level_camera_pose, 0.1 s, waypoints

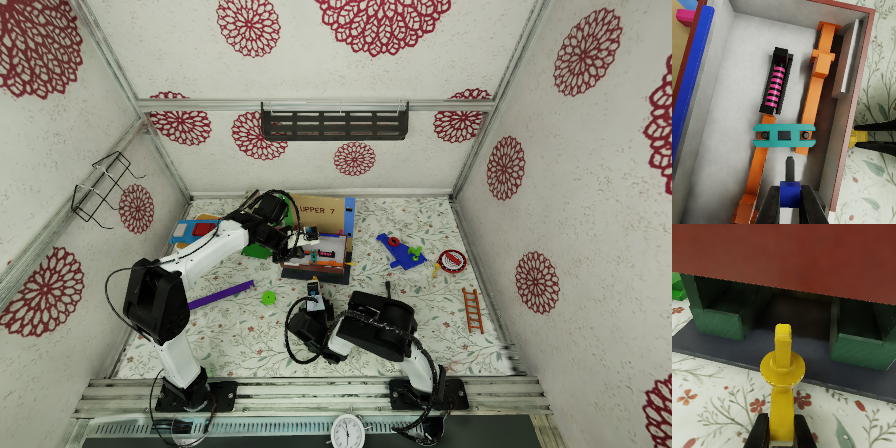R -67 844 411, -9 30 95, 99 -3 11, 12. L -113 723 485, 51 84 17, 10 14 -98, 11. Camera 879, 0 77 64, 100 0 0
R483711353491530595599497511012 L472681371551584517510514402011

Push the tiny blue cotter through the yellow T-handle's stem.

R483711353491529595599497511000 L472681372551584518510515402001
